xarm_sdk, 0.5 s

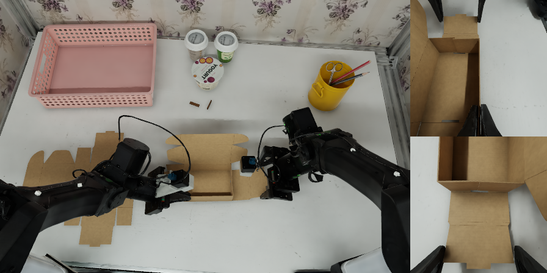R 249 -151 36, -1 47 -88, 100 2 0, 76. L 206 44 43, -1 -81 -58, -100 0 2, 2. Camera -24 -2 842, 44 0 -90, -1 -100 0
right.set_servo_cartesian([248.7, -150.7, 36.1, 180.0, -27.8, 91.2])
right.set_gripper_position(744)
left.set_servo_cartesian([205.9, 43.9, 42.6, 177.6, -54.5, -87.8])
left.set_gripper_position(16)

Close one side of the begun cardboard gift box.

right.set_servo_cartesian([247.1, -139.1, 57.5, 180.5, -23.2, 90.1])
right.set_gripper_position(696)
left.set_servo_cartesian([207.8, 43.0, 43.6, 178.8, -54.6, -89.0])
left.set_gripper_position(0)
